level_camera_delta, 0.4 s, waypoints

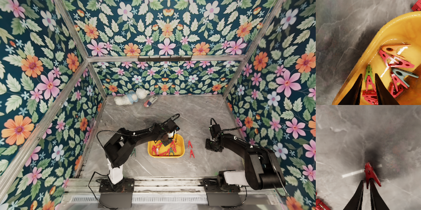R 358 887 334, 7 98 17, 96 -2 -29, 15. L 46 849 382, 16 95 26, 54 14 -83, 26. Camera 904, -1 77 63, 100 1 0

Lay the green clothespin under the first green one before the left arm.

R505448505513501502499 L500500500500500500501
